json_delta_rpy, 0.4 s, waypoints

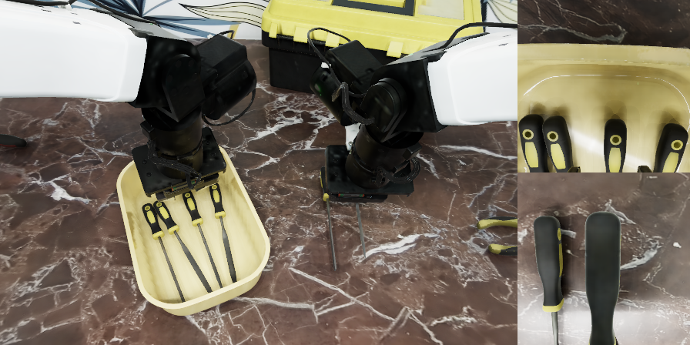R 305 -134 42, 24 -2 -97, -1 -100 1, 3. L 304 111 54, 20 14 -97, 44 -90 -4, 35. Camera -9 -10 481, 63 3 -78, 3 -100 -1

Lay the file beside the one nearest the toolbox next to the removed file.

{"right": {"position": {"x": 0.4, "y": 0.6, "z": -26.2}, "rotation": {"roll": 0.5, "pitch": -0.6, "yaw": -0.2}, "grip": 0.00}, "left": {"position": {"x": 7.3, "y": -1.9, "z": -33.1}, "rotation": {"roll": -1.4, "pitch": -0.8, "yaw": -2.0}, "grip": 0.39}}
